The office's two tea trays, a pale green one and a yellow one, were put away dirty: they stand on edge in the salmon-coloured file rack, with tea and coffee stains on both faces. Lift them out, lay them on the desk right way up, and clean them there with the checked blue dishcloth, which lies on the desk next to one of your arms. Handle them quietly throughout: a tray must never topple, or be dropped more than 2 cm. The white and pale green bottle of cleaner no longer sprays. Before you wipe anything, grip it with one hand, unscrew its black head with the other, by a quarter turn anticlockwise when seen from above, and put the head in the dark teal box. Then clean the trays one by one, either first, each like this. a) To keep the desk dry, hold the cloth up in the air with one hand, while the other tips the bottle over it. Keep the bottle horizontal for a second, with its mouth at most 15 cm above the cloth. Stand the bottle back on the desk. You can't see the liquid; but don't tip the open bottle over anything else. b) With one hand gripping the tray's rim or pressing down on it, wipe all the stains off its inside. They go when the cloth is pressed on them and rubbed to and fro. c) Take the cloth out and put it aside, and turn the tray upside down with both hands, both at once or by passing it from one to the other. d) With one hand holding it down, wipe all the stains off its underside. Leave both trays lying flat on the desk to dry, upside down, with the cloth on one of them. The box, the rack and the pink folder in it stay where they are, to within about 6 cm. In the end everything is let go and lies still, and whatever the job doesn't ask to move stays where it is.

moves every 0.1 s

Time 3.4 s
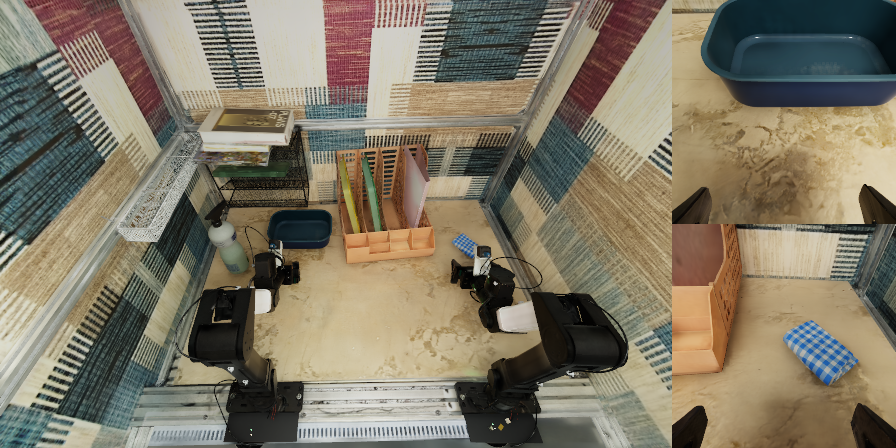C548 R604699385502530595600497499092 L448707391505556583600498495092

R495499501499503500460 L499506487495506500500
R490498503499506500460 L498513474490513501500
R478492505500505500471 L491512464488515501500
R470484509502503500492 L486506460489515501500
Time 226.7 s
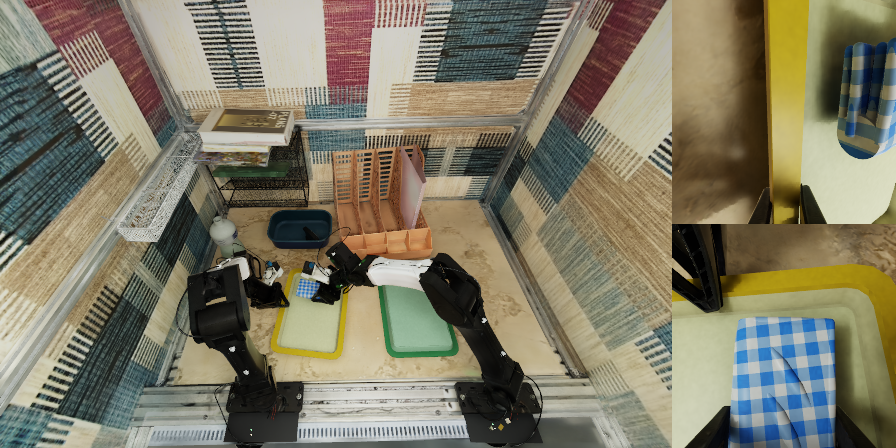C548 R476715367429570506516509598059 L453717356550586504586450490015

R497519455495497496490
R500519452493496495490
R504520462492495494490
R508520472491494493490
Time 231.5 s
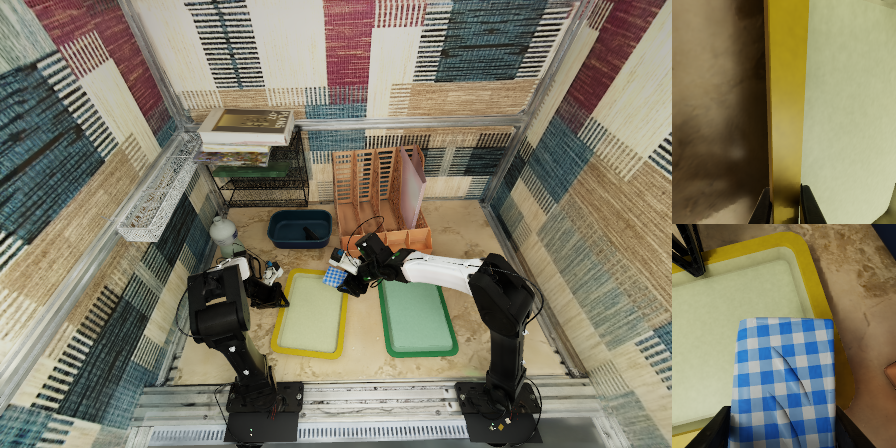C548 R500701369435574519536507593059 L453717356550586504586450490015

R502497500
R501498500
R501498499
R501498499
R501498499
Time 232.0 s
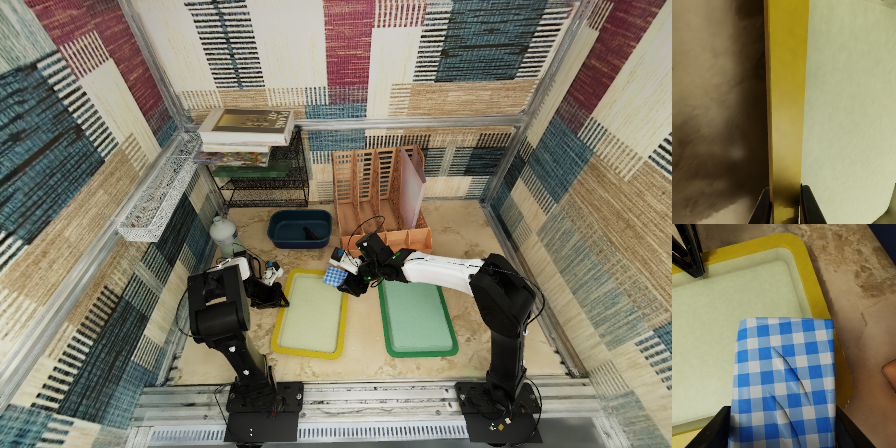C548 R500701369435574520536507593059 L453717356550586504586450490015

hold
hold
hold
hold
R513500503499506500490
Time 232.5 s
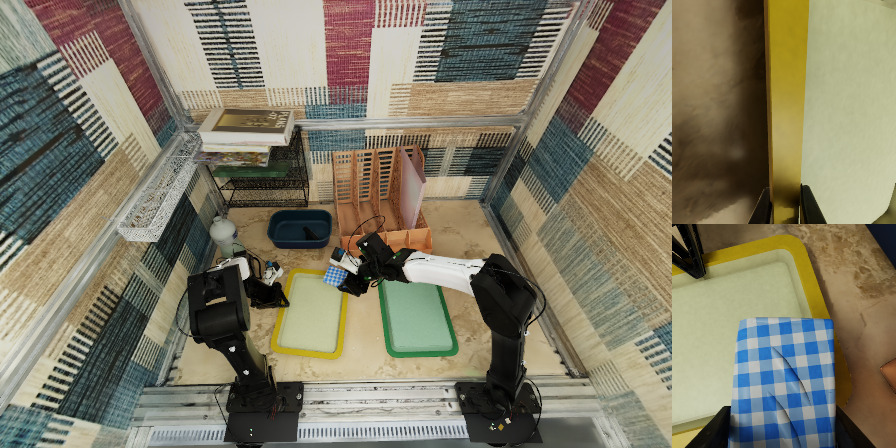C548 R500700369435573520536507593059 L453717356550586504586450490015

R525499506498512500490
R538498506498516500490
R542496507498517500490
R543497505498517499490
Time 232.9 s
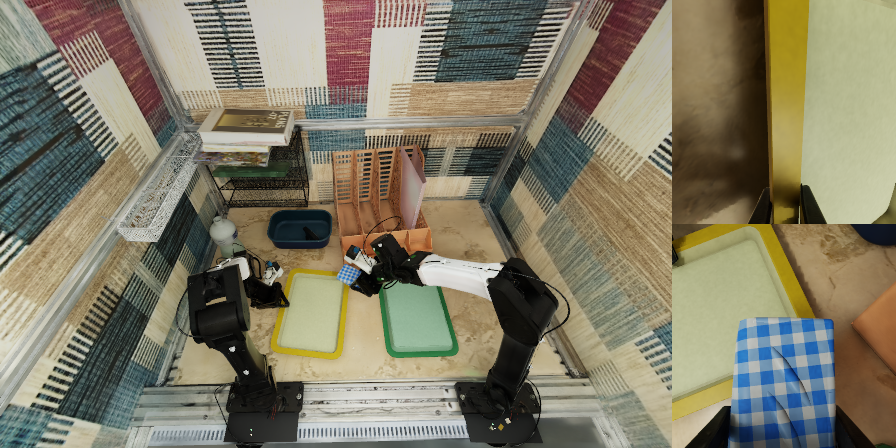C548 R513700370440575528550508586059 L453717356550586504586450490015

R528499504498512499490
R528500503498511499490 L500500500500500500517
R532502501498512499490 L500500500500500500517
R542503500497514499490 L500500500500500500515
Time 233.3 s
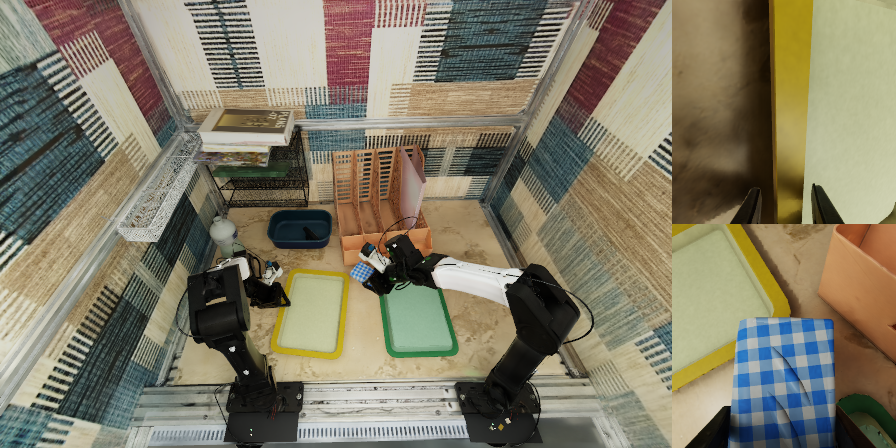C548 R523699370444576534561509579059 L452718356549587504587452490031

R545500502498515500490 L504496499499500497500
R544498503499515501490 L507494499498501494500
R542500501499515501490 L508492499498501492500
R542501500499514501490 L509491499498501489500
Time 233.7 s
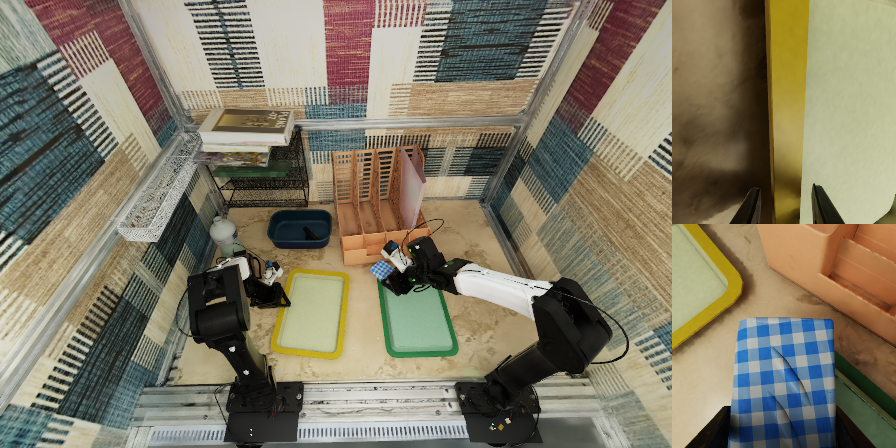C548 R539698371450575542573511568059 L452717356550587504586451489031

R542500501500514501490 L509491501499501487500
R541499501500513502490 L508491501498501485500
R541500501500513502490 L507492501498501484500
R541501500500513502490 L507491501498500483500
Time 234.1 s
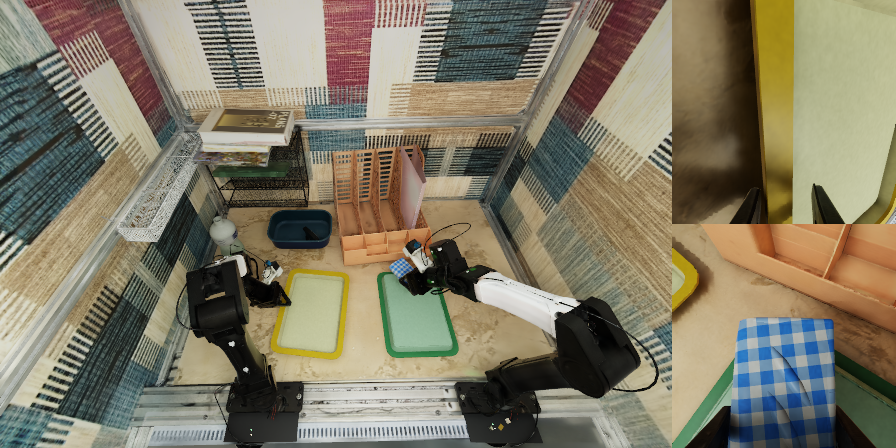C548 R554697371456574550582512556059 L453716356557582502582443489031

R541502499499513502490 L507491500498500483500
R541503498499513501490 L507491499498500482500
R541504498499512500490 L507491500498500482500
R541506497499512499490 L507491500498500482500
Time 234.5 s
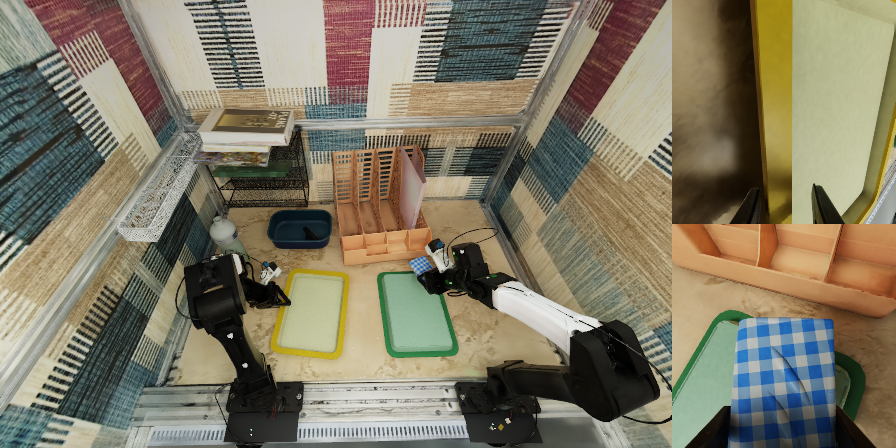C548 R568697371464572559590512542059 L453716356567575500574434490031

R527507496498508499490 L507491500498499485500
R527510496497507498490 L507491500498499485500
R531512496497509496490 L506491500498499485500
R542514496497512495490 L505492501498498483500
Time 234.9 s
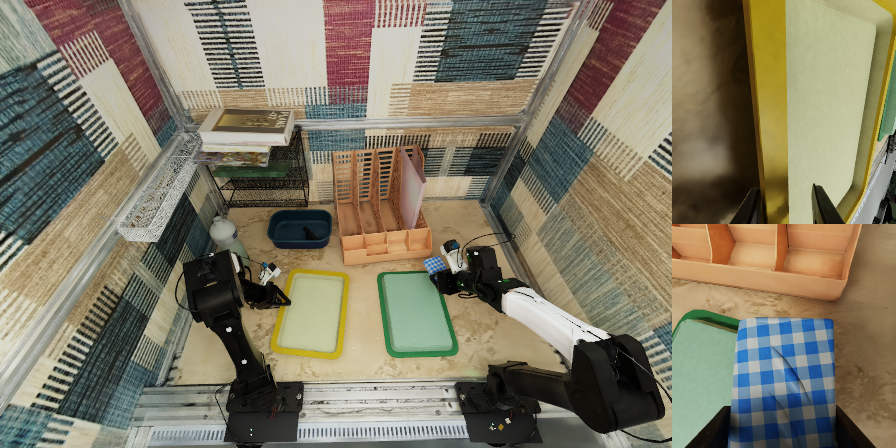C548 R579698371471572563595511531059 L454716356573568499568427490031

R530511496497508495490 L505492500498498486500
R530512497497508495490 L506492500498498487500
R532514497496509494490 L506491501498498487500
R542517496496512493490 L506493501497498486500
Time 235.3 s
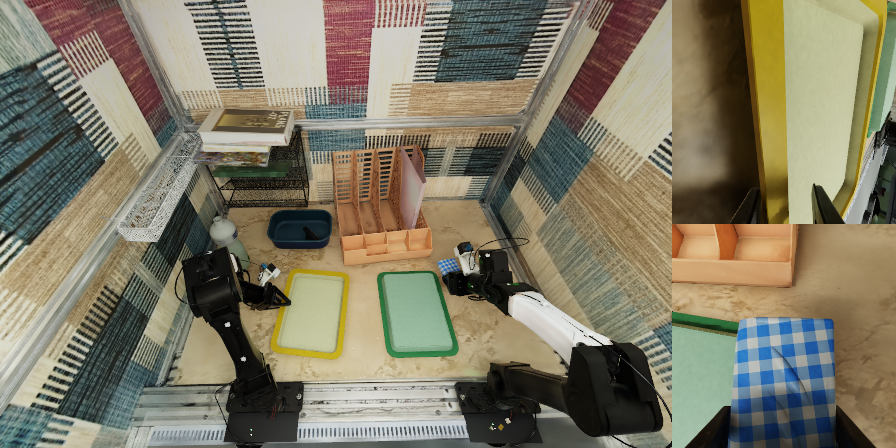C548 R590700370482574565598508519059 L454716356578562499562422490031

R534514497497510494490 L505493501497497487500
R532516498498509494490 L506494500497497487500
R533519500499510494490 L507493500497497487500
R530518501499509494490 L507494501497497488500
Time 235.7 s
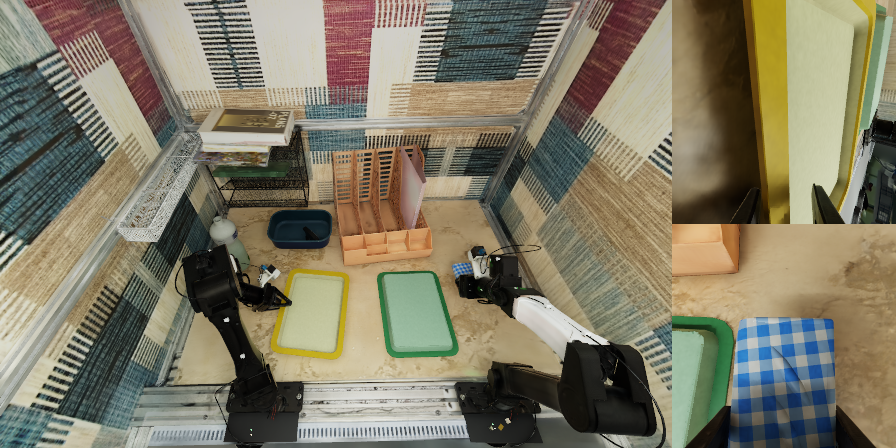C548 R601704369494576565600504506059 L455717356583556498556418491031

R522527502498506495490 L508495501497497490500
R513534502498503497490 L510496500497497491500
R507538500498501498490 L508496500497498493500
R504535500498500498490 L508496500497498493500
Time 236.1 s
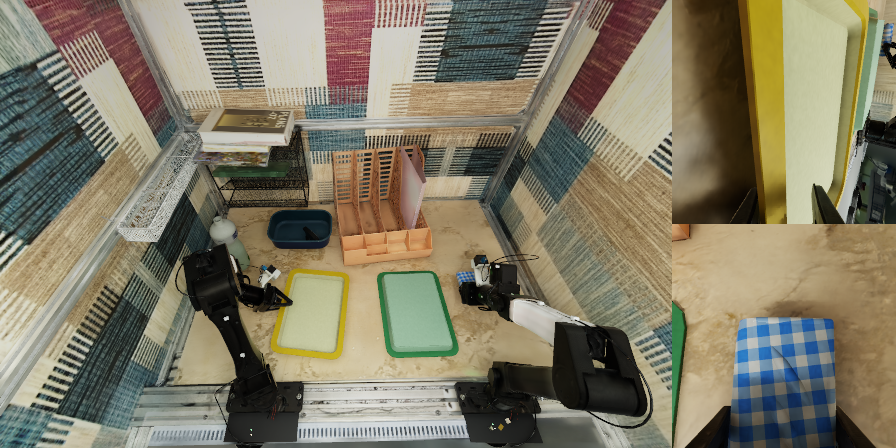C548 R605714367498578563600502501059 L456717356584554498554416491031

R502519504 L506496500497498493500
R502507507 L506496500497498493500
R501504504 L506496500497498494500
R501505502 L505496499497498494500
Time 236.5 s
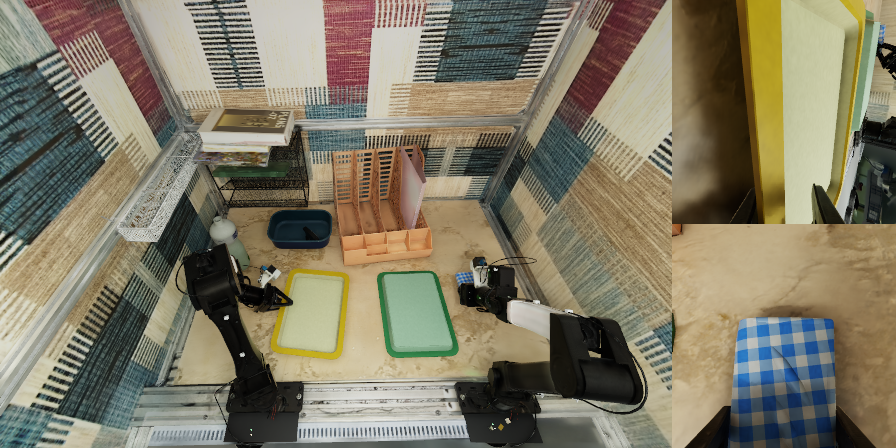C548 R605717369499576564600501501059 L456717356585552499552415492031

R501507500498499499533 L504497499498498495469
R500508499497499499533 L504497499498499497469
R500507499498499499528 L503496500499499498487
R500504499 L502495500499499498489
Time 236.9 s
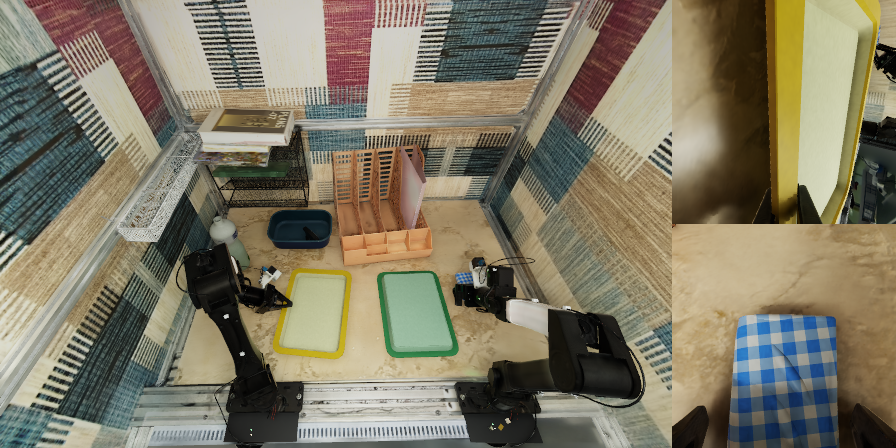C548 R605718369499577564600501501090 L457717356586551499551414493011

L502495500499499498489
L502495500499499498489
L502496501
R498499487492500501500 L501497501
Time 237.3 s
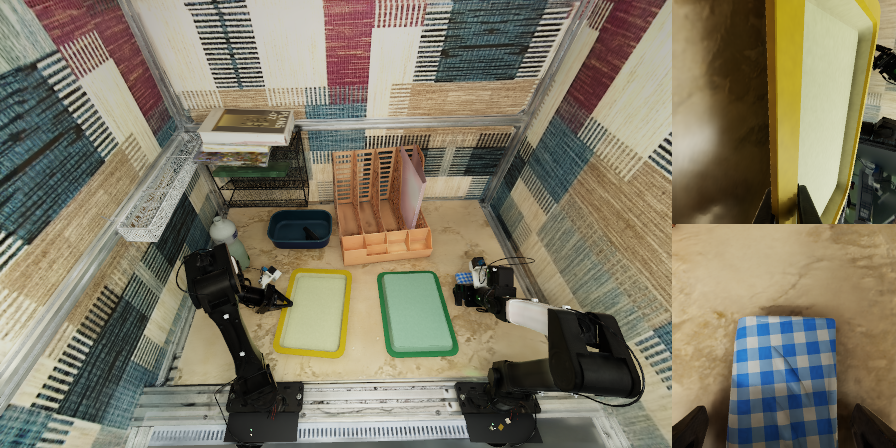C548 R605718369499577563600500501090 L457716356587549499549413494011

R496496475485500503500 L500498501
R494479479486502505500 L501494500
R493462490491505506500 L502489500499500501490
R492460495494506507500 L502487500
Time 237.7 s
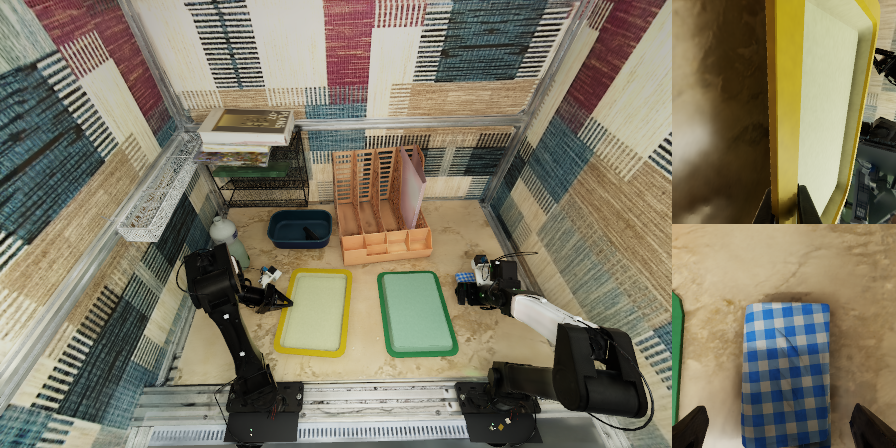C548 R605713365498582557600502500090 L458716355587549498548413495011

R485465493491508511500 L502481500
R477470489486509515500 L502476501501499503490
R470471489483510518500 L503472501501499503490
R467472488482511520500 L505471500501499503490
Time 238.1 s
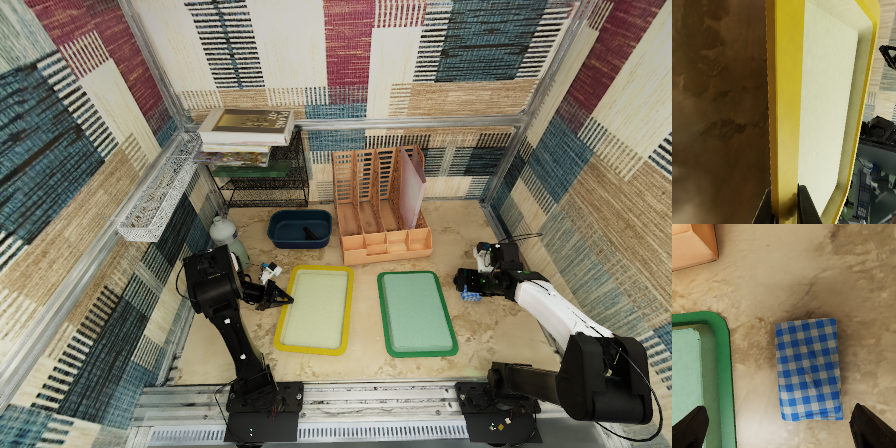C548 R600700367493586551599513491090 L459709356587550498550413494011

R465478485479511521470 L506473500500499503490
R464481482477511522470 L507474499499498503490
R464478484477510522483 L508474500500498503490
R464475486478510522500 L508473501500498503490
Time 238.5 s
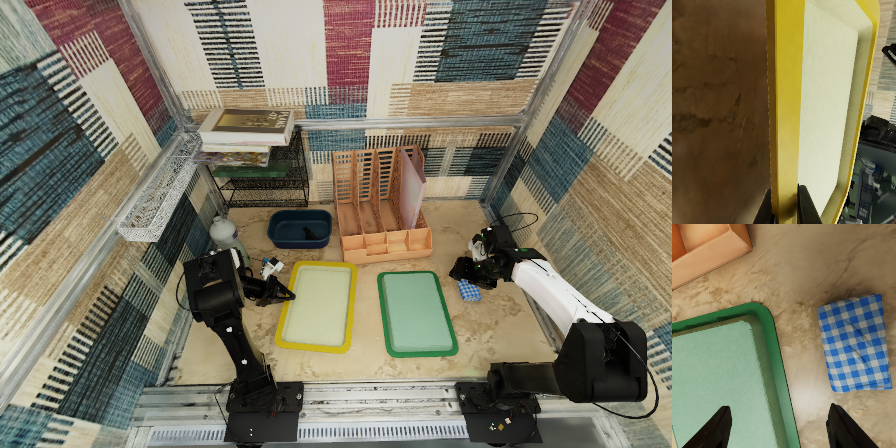C548 R590693367481591537594528479061 L462702355585552498552415495011

R466474487479510522500 L510473501501498503490
R467476487479509522500 L510474501501498503490
R469478487478509522500 L511474501501498503490
R471479487478509522500 L510474501501498502490
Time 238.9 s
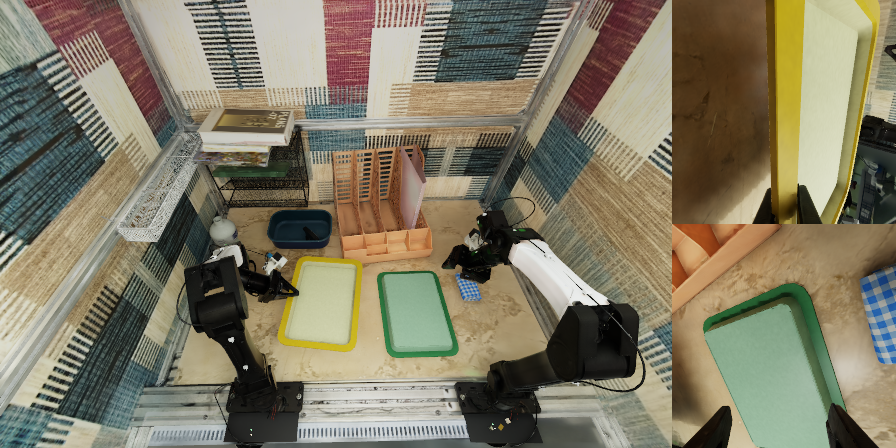C548 R582686367466591525585541466061 L465695354584554497554416494011

R472479487477509522500 L507472502502498502490
R473478486477509522500 L504470503502498501490
R480483487482507517500 L501477503502498501490
R486488487488505512500 L500485503
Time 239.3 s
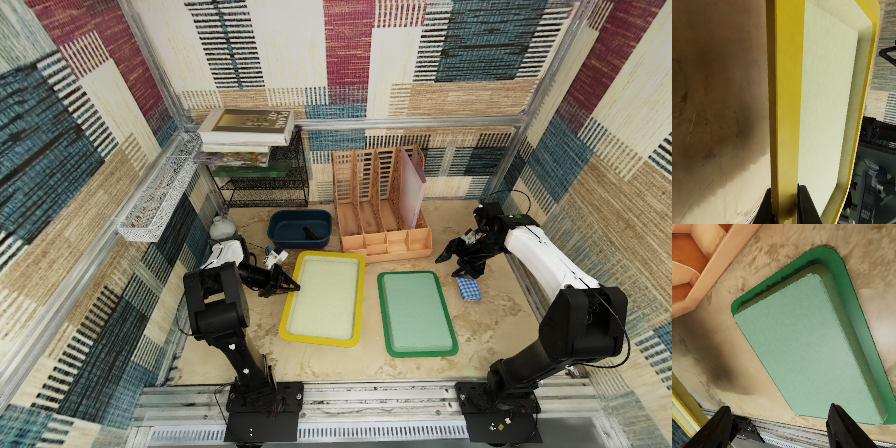C548 R576683367453587514575548453061 L467688355584554498554416495011

R491491487492503507500 L500493501
R494492490494502505500 L500495502
R495492491495501504500 L500496503503499501490
R496492492496501503500 L500496503503499501490
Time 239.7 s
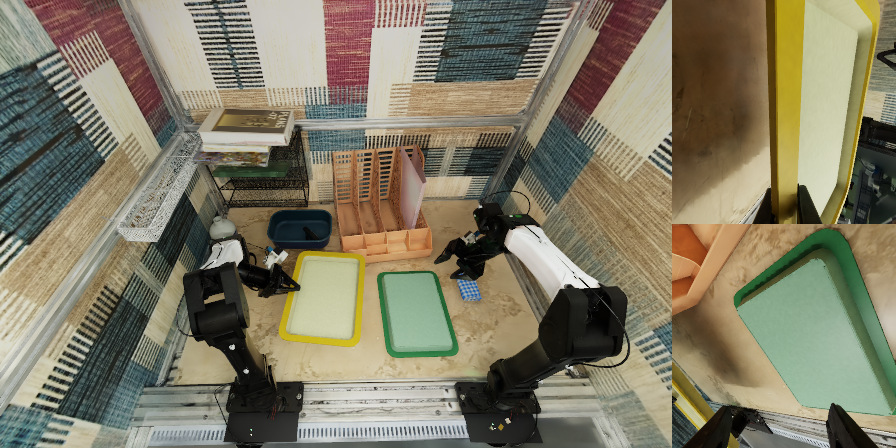C548 R575682365450586511572548450061 L467688354584554497554416496011

R497493494497501502500 L499496504504499501490
R498495497 L499497504503499501490
R499497498 L499499504503500501490
R499498500 L499500504
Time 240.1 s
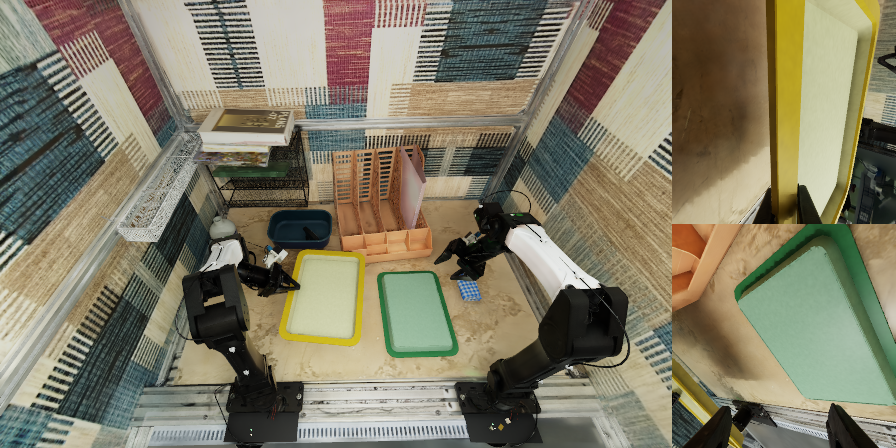C548 R574681364449585509571548448061 L467687354584555499555416495011

L499501503
L500501502
hold
hold
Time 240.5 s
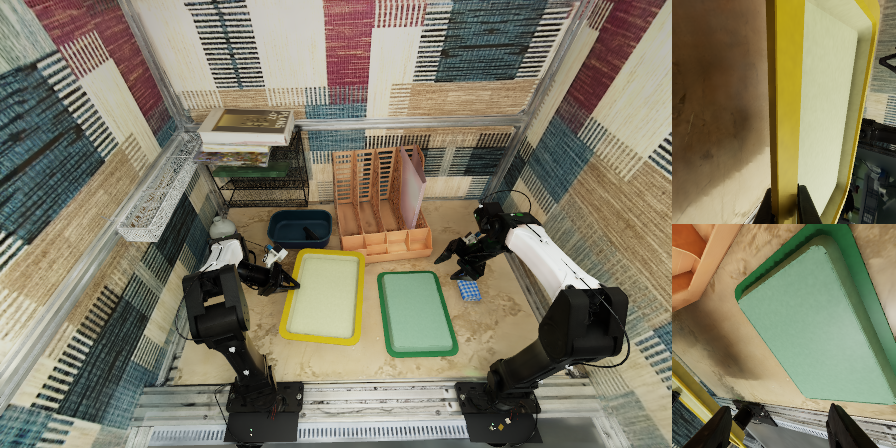C548 R574680364449585509571548448061 L467687355583555500555417494011

hold
hold
hold
R495493496495502505489 L506490508504497499490
R489486492490505510489 L513480517508493498490
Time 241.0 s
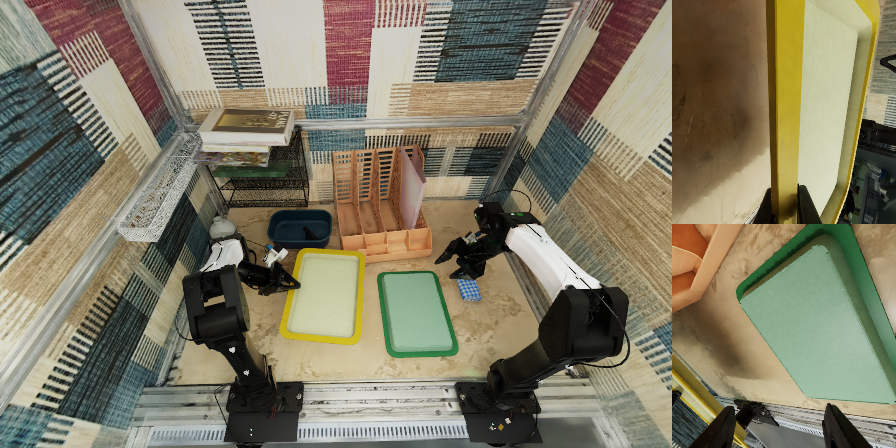C548 R574679364448585510570549447054 L468686356583555501555417493011

R486481493487507513494 L520469522513493498490
R485483495486508514500 L522463523516493498490
R486486497485507514500 L521463523516494498490
R487487500485508513500 L520463524517494498490
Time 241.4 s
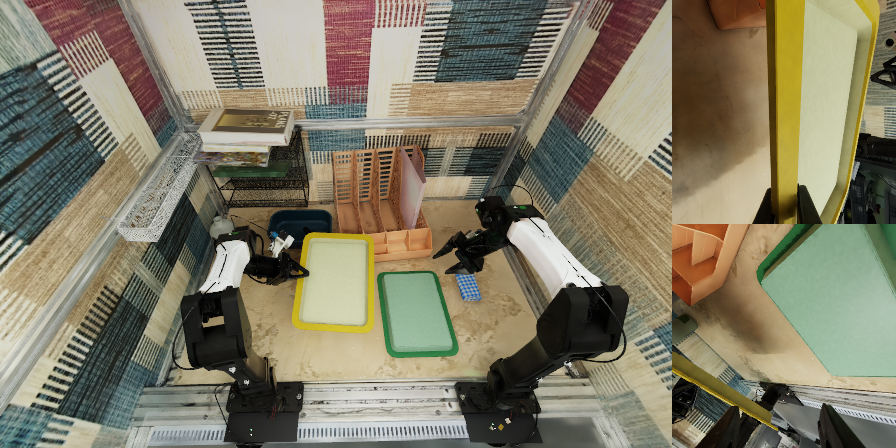C548 R570672364438578506560552439051 L475675360583554513556419482011

R488486502486508513500 L520463525518494498490
R490487503487508512500 L518465524518495498490
R490487504486508513500 L519462525521496498490
R489486506485509514500 L519461525523496498490
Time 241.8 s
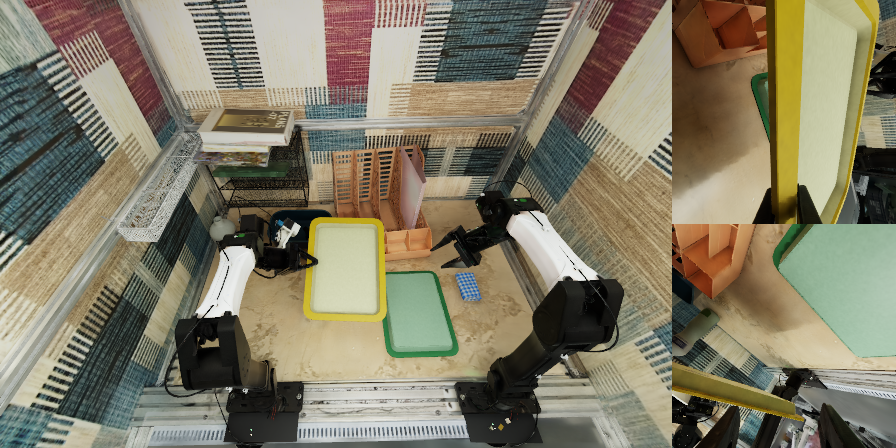C548 R566667366430572504549552430051 L482665364583551522555422472011

R491490505487508512500 L514467523521496498490
R490488506486508512500 L513467523524496498490
R489486508485509514500 L512468523526495498490
R486481511483510516500 L513470522529495498490
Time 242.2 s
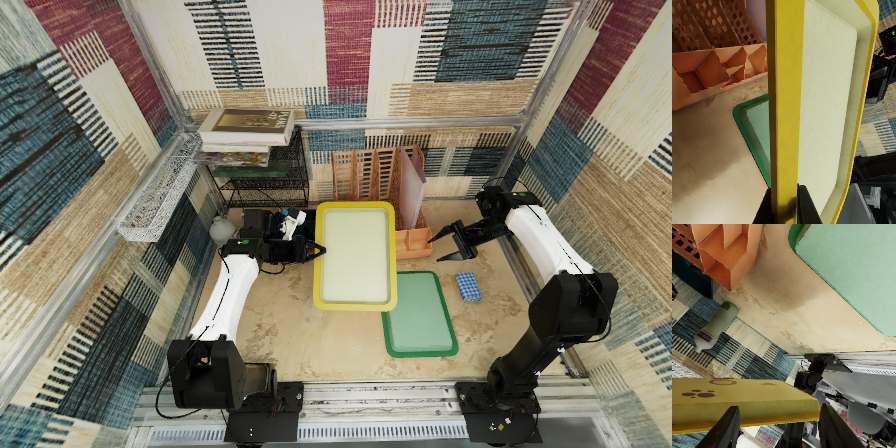C548 R563662369423564503538549422051 L488655366585542531552426457011

R485479511482511517500 L511469523532494497490
R483474509480510518500 L507469524534492497490
R481469508479509519500 L504469526535491497490
R478464506479508519500 L502470525536490497490
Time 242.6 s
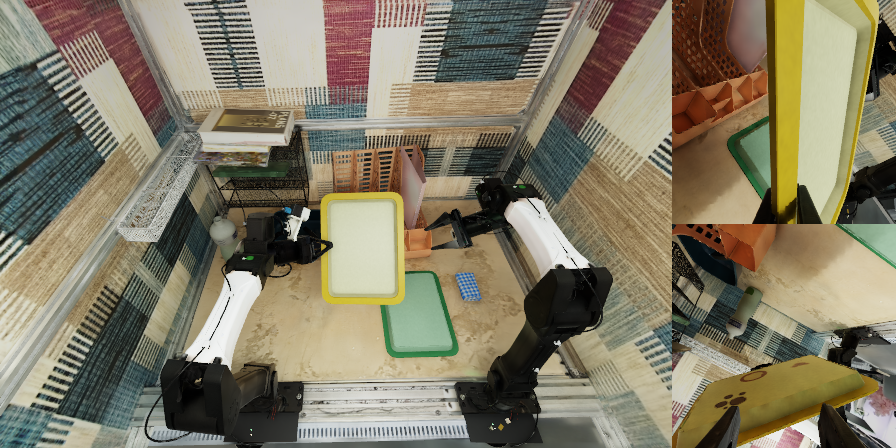C548 R559653373415552504522543412051 L492650367586531540550436442011

R478465503479507518500 L500470524535490497490
R480472500482504515500 L498473522531491497490
R482477500483503513500 L497473520530491498490
R485482501484502511500 L496474518529491498490
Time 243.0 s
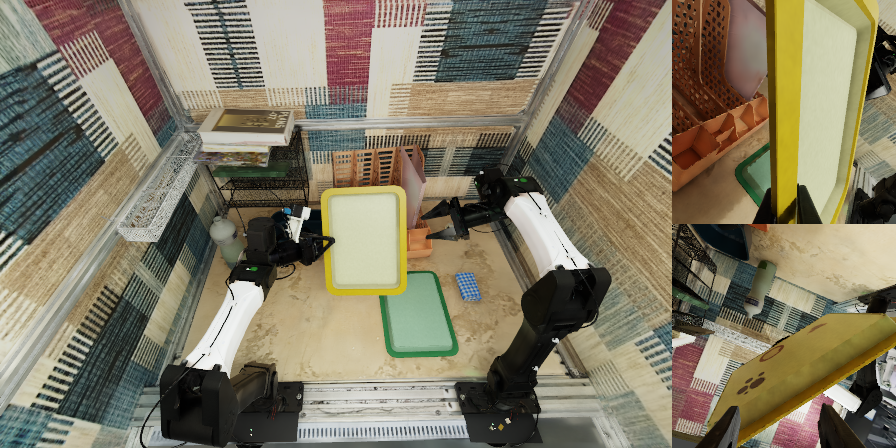C548 R554643374409541503512534407051 L494648369586520547550447432011

R486484502486502510500 L496476515528491498490
R488487501488501508500 L496476515525491498490
R491494501491500506500 L495476514529490498490
R494498502494500504500 L495476513533489498490
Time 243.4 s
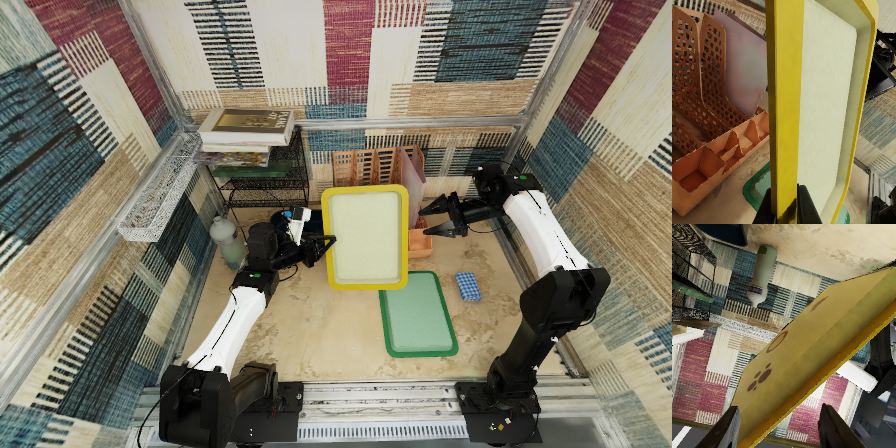C548 R552638374407536502509527404051 L494647370585513551551456426011

R495502502495500503500 L494479511536488498490
R496504502496499503500 L493478511539487498490
R496504502497499502500 L492476511540487498490
R496504501497499502500 L491474510541486497490
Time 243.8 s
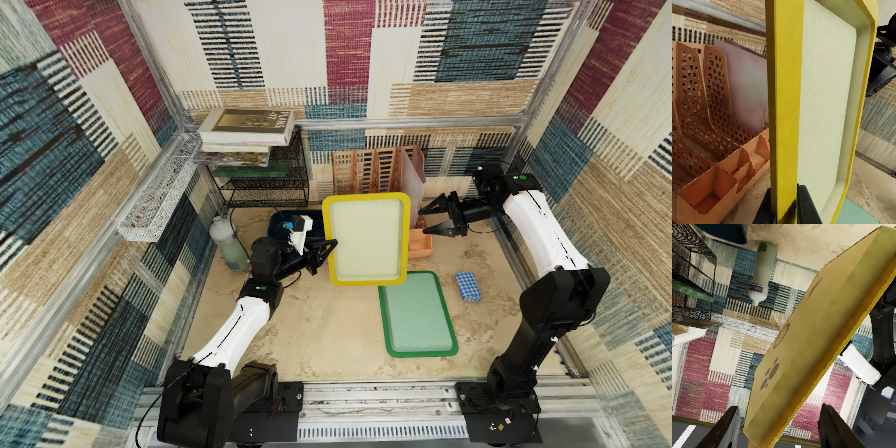C548 R552638374406535502508525404051 L495649370584503554553471420011

R497504502498499502500 L491474511541487497490
R498504501 L491477511540486497490
R499504501 L491478511540486496490
R500504500 L490477508540486496490
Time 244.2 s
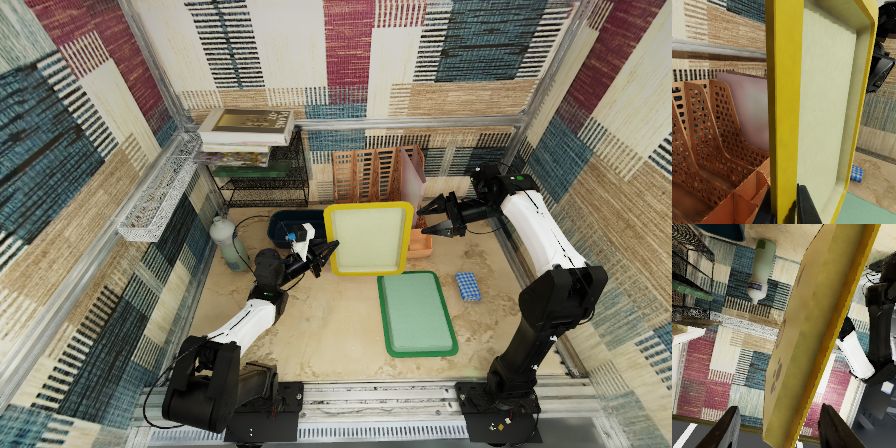C548 R551639374406533500508524403051 L496651372583489555555494417011

R500502500 L489474506533487495490
L488470503526488495490
L488468502521489494490
L488473503517490494490
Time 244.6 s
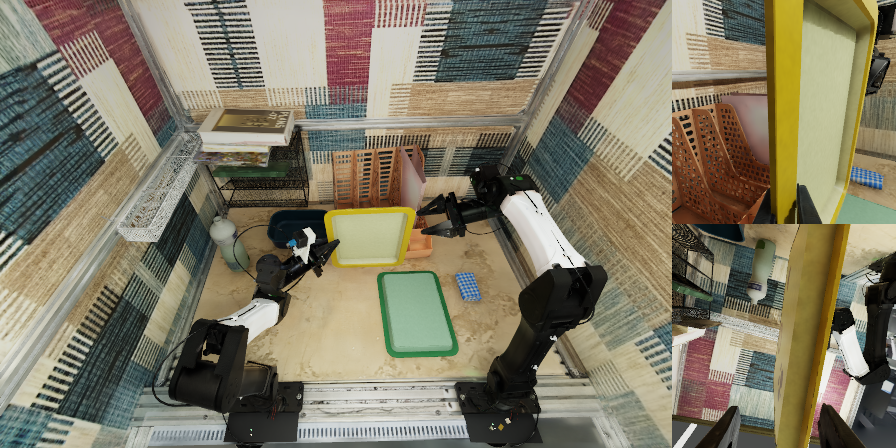C548 R551639374406533500508524403051 L496649372582480554556507418011

L488478504513490494490
L488482505511490495490
L489485505509490495490
L490488505507492496490
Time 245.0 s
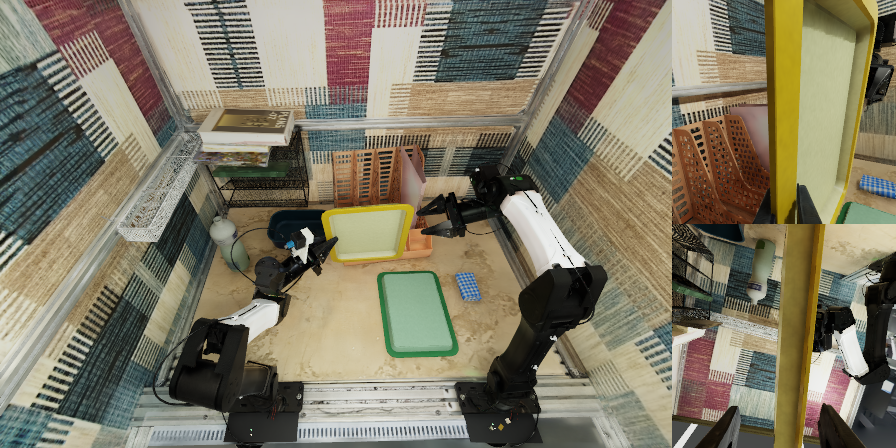C548 R551639374406533500508524403051 L495647372579475556560511421011

L493489504506494496490
L495490502505496497490
L497493500503498498490
L498496499
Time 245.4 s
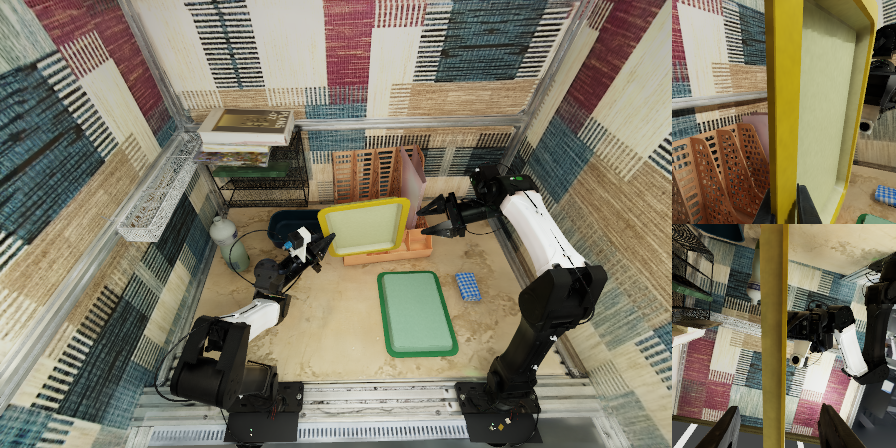C548 R551639374406533500508524403051 L493645373575471559564513424011

hold
hold
hold
hold
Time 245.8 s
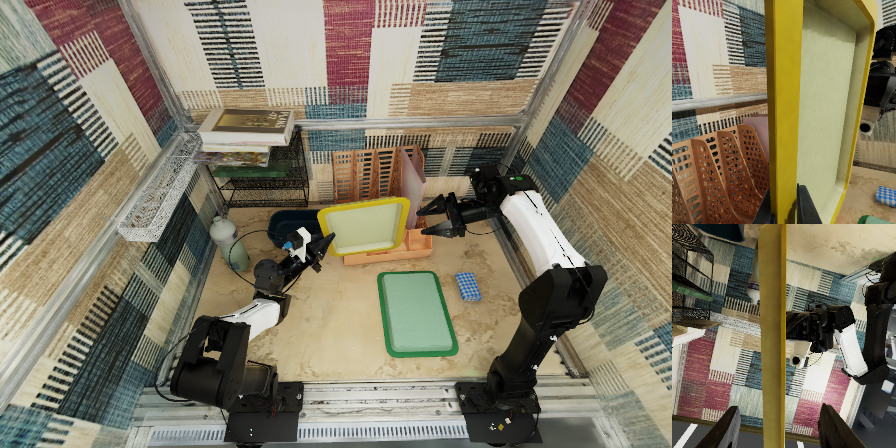C548 R551639374406533500508524403051 L493644373575470559564513424011

R491503504500501500481
R484505508501501500481
R485503508501501500490
R485497505504501499500
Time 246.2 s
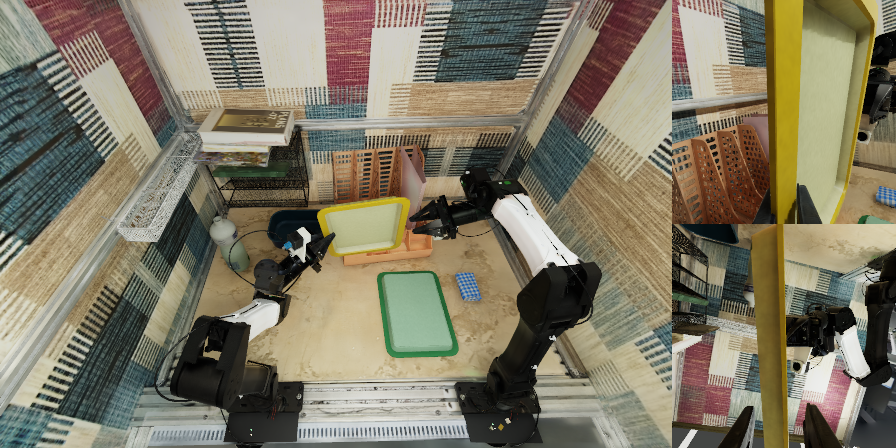C548 R546642376405532498509521403033 L493644373575470559564513424011

R488496503504502499500
R487498500503502499500
R489495499504502499500
R494491500505502499500
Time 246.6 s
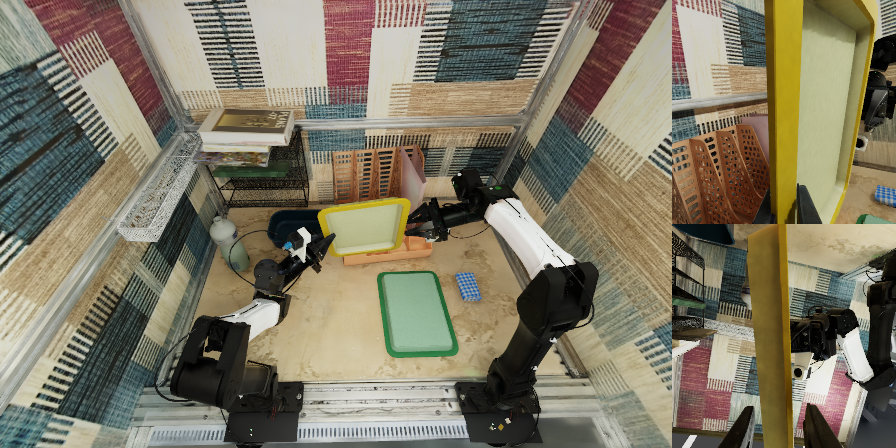C548 R542645376405532497510519402033 L494644373576471558564513424011

R495490500506502499500
R495491499505502499500
R494492497505501498500
R493491497505501499500
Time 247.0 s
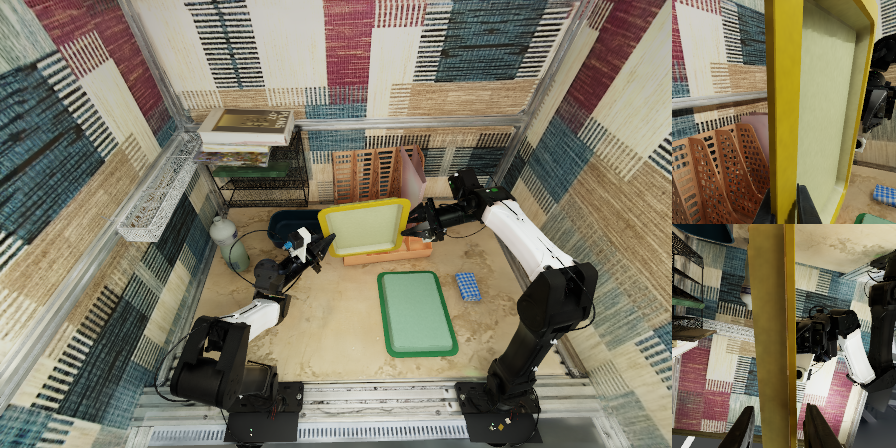C548 R539645376405532497510519402033 L494645373576471558563513424011

R494491498505502499500
R497491499505502499500
R500490499505502499500
R502490500505502499500
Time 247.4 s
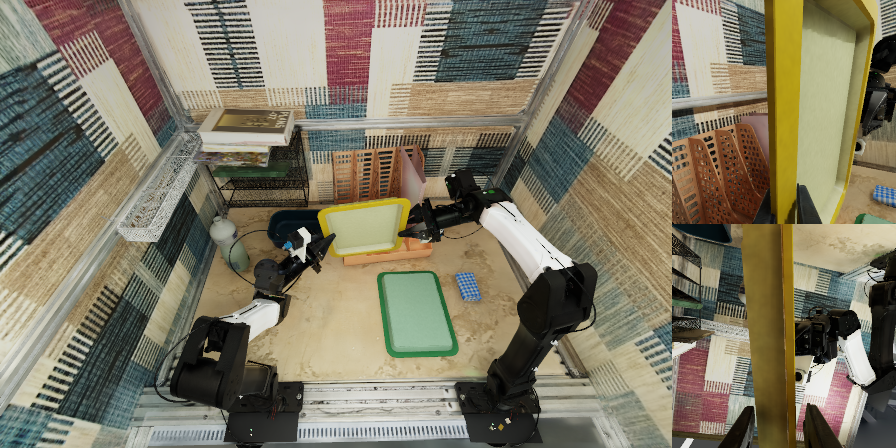C548 R537645375406533496510519402033 L494645373576471558563513424011

R502490500505502499500
R502490499505502499468
R502490499505502499468
R501490497504501500485
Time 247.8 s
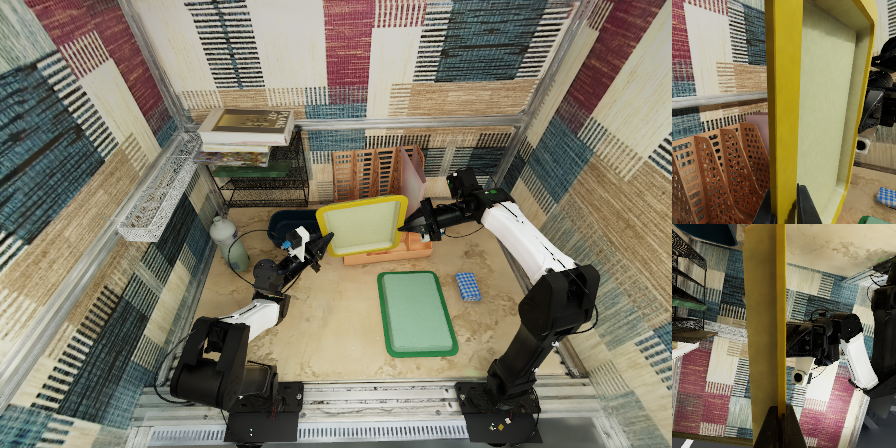C548 R538645376406534499509521403004 L492644374574470560565511425011

R500492498 L503500498
R500494499 L503502499
R500496500 L503503500
R500496500 L503503500
R500496500 L503503500
R500497500 L502503500
R500497501 L502503500
R500497501 L502503501
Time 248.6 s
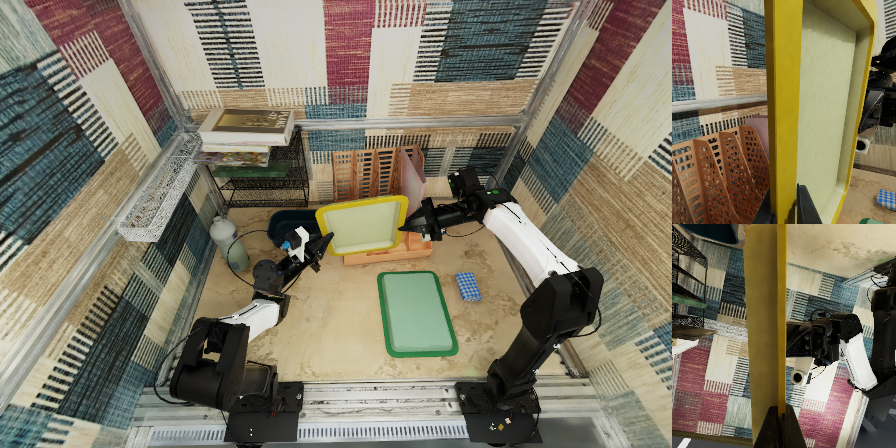C548 R538644375406534500509522403004 L493643373574469559565512425011

R500497501 L502503501
R500497501 L502503501
R500497501 L502503501
R500497501 L502503501
R500497501 L502503501
R500497501 L502503501
R500498500 L502503500
R500498500 L502503500
R499498500 L501503500
R499498500 L501504500500500501539
R499498500 L501504500500500501539
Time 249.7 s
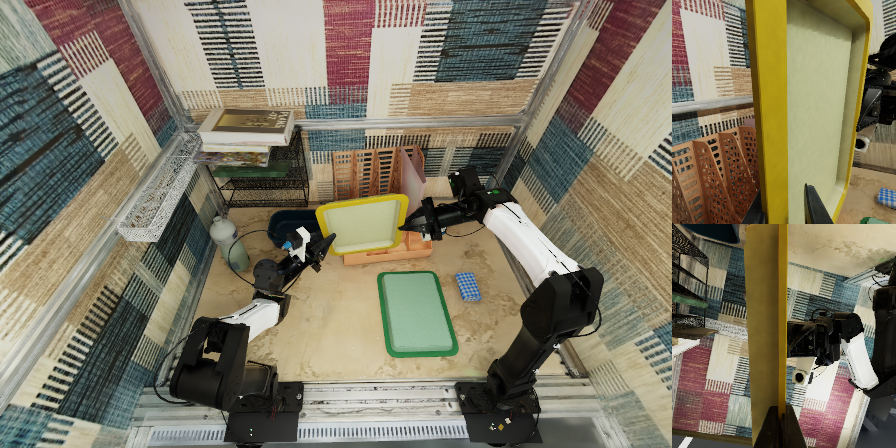C548 R538643375406534500508522403004 L494644373576471558563514424035

L500503500499500500528
R500500498 L493497503499497498500
R500500497 L492496503499497497500
R500500498 L493496502499498497500
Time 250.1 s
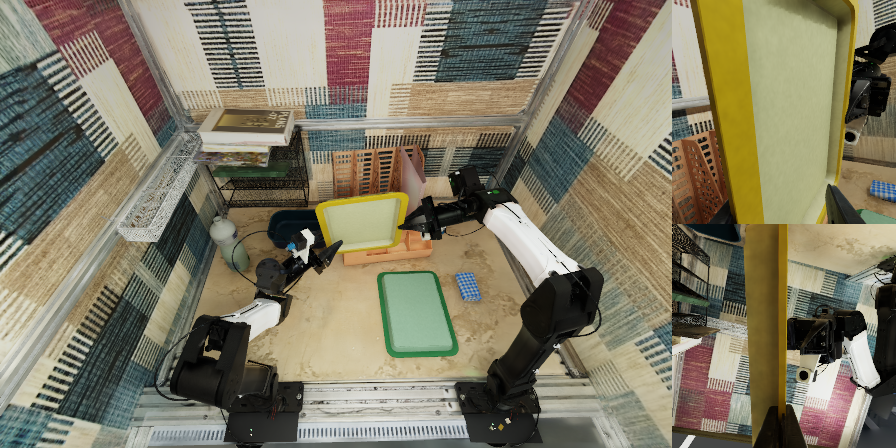C548 R538643376406533500508522403004 L495645372578472556561515423049

R500501498 L488497492500501497500
R500501498 L484498482501503497500
R500502498 L477507476498504499500
R500502498 L474511473496504500500
